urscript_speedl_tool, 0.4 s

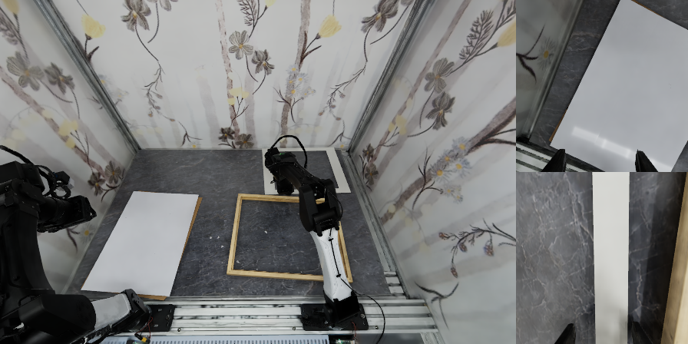R 143 781 544, 32 93 18, 3 18 -98, 38. L -511 555 283, -14 93 35, 92 0 38, 50. Camera 803, 0 77 64, 100 -1 0

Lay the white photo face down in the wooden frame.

speedl(in_tool([0.009, -0.001, -0.036, 0.06, -0.07, -0.72]), a=5) # right
rq_move(167) # right
speedl(in_tool([0.000, 0.000, 0.000, 0.00, 0.00, 0.00]), a=5) # left
rq_move(118) # left
